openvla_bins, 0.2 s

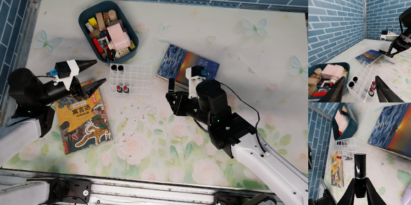R 56 -20 662, -58 -34 74, 77 6 64, 19. L -166 -90 611, 88 -43 20, 46 87 -14, 57. Camera 750, 0 -23 -97

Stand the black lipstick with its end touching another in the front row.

131 129 121 127 103 142 38 145 129 128 156 127 140 166
